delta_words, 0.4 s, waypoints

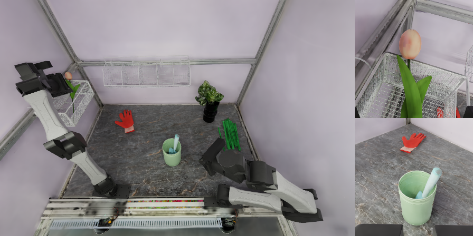R 102 621 265, -64 47 61, 68 0 73, 4. L -581 498 600, -15 52 84, 96 -14 26, 35. Camera 875, 0 77 64, 100 1 0

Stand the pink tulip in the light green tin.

R right 0 open 1 L left 8 down 15 away 19 tipnear 1 ccw 1 open 1
